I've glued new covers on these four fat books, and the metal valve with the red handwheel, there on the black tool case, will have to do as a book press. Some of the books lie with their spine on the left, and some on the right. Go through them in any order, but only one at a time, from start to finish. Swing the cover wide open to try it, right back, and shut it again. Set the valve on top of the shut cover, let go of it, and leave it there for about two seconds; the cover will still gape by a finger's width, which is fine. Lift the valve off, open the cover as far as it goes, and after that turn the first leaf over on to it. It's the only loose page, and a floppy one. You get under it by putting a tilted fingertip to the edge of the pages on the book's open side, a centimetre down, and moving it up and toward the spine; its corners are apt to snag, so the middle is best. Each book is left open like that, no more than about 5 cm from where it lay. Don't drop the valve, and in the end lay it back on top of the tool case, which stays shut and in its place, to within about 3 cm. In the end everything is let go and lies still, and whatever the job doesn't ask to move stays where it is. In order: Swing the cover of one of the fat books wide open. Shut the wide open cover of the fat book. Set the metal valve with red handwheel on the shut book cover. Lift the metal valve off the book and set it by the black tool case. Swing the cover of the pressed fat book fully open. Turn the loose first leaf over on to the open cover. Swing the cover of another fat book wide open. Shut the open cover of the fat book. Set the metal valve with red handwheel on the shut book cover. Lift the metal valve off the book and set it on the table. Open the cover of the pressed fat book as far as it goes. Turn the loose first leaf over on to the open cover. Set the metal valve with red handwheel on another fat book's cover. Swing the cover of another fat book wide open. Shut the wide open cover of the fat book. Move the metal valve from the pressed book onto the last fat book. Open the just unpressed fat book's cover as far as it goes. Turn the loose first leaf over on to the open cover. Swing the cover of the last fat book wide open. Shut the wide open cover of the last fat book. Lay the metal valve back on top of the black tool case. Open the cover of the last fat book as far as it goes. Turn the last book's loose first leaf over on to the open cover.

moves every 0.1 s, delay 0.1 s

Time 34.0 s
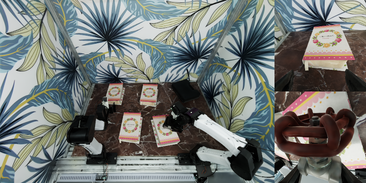C550 R547689326464593507589536472065 L435694387498532595600503501093

R489508497499498507490
R489506499500498507490
R490505499499498507490
R491505498498498506490
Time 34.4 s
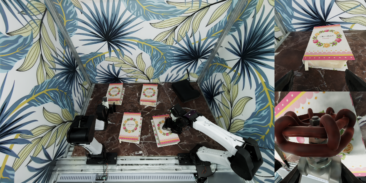C550 R547693326464593507589536473065 L435694387498532595600503501093

R492505498498498506490
R492507498498498506490
R492508497497498506490
R492505497497498505490
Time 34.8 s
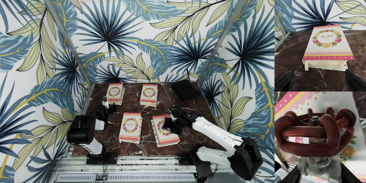C550 R547695326464593508589537473065 L435694387498532595600503501093

R491501497497498505490
R491499496497498506490
R492499496497498506490
R492499495497498505490
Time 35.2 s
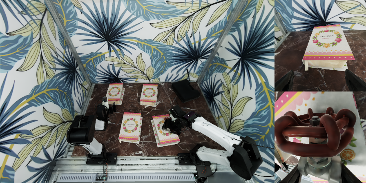C550 R547696327463593508589537473065 L435694387498532595600503501093

R492499495497498505490
R493499495497498505490
R495500496497499504490
R497500497498499502490
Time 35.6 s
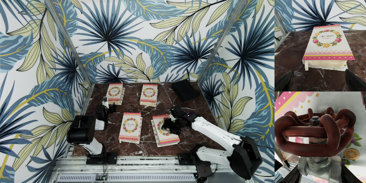C550 R545696326460592506588540474065 L435694387498532595600503501093

hold
hold
hold
hold
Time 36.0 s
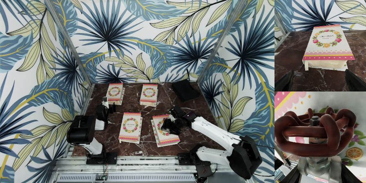C550 R545696326459591505587541474065 L435694387498532595600503501093

R500500500500500500520
R500500500500500500520
R500500500500500500518
R503501498
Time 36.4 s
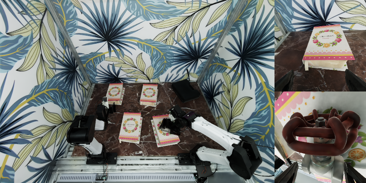C550 R544696326457590505587543475084 L435694387498532595600503501093

R504502497499501497500
R504502497499501497500
R505502497499501493500
R505503498500502490500
R503502499501502487509
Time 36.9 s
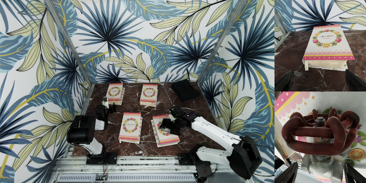C550 R544696326459591505588541475084 L435694387498532595600503501093

R502503501502503485509
R504504501502504484505
R506505502502505484500
R507504502503505484500
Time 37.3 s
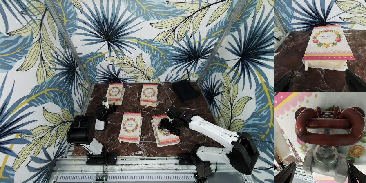C550 R543696325470595507592531477092 L435694387498532595600503501093

R507504502503505483500
R506503502503505483500
R507504502503505483500
R508503502503505487500
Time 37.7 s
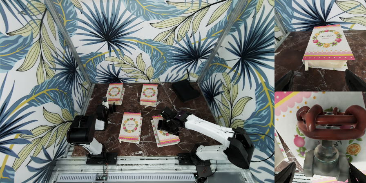C550 R543697326483598510595519477092 L435694387498532595600503501093

R508502502502504491500
R508501501501504494500
R506501501501503495500
R504501501501502496500
